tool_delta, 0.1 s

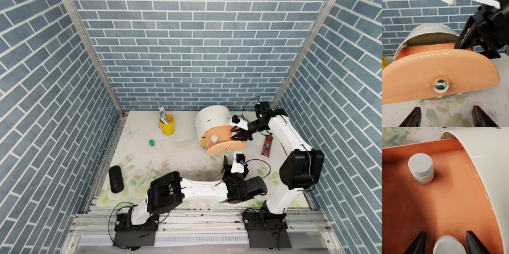R 231 662 502, -71 69 14, 14 -6 99, 41. L 200 667 362, 0 15 99, 100 3 0, 55. Camera 881, 1 77 64, 100 -1 0

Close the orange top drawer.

R512500481500501499499 L500500500500500500501
